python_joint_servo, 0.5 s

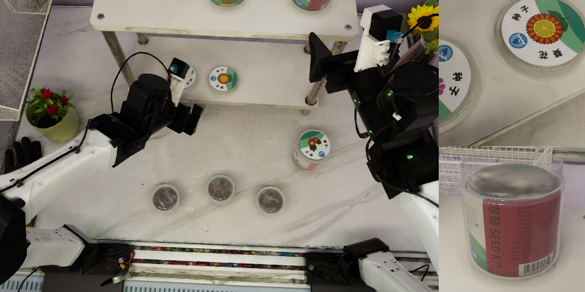R joints 17 59 57 -1 0 0, 357 -193 388, 95 29 -5, 29 -96 0, 91. L joints -32 83 49 -6 -2 -2, 353 92 145, 67 -38 -64, -48 -88 1, 91. Camera -41 -5 868, 36 1 -93, 4 -100 0
right.servo_j([0.290, 1.023, 0.987, -0.013, 0.000, 0.000])
right.gripper.move(0.091)
left.servo_j([-0.557, 1.451, 0.863, -0.102, -0.042, -0.043])
left.gripper.move(0.091)

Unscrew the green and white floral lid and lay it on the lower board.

right.servo_j([0.277, 0.807, 0.995, -0.769, 0.003, 0.003])
right.gripper.move(0.093)
left.servo_j([-0.497, 1.314, 0.492, 0.542, 0.727, 0.281])
left.gripper.move(0.093)
